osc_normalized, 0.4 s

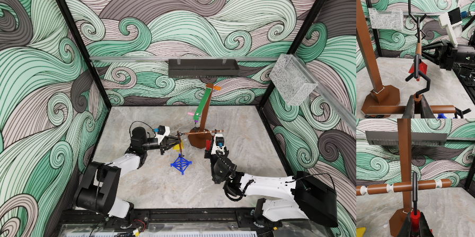R 290 -103 239, 100 -5 3, -5 -100 3, 10. L 286 67 228, 13 -99 -1, -99 -13 0, 10. Camera -135 75 876, 65 -1 -76, -1 -100 1

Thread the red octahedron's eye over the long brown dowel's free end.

[-0.005, 0.002, -0.003, 0.000, 0.000, 0.000, 1.00, 0.000, 0.000, 0.000, 0.000, 0.000, 0.000, 1.00]
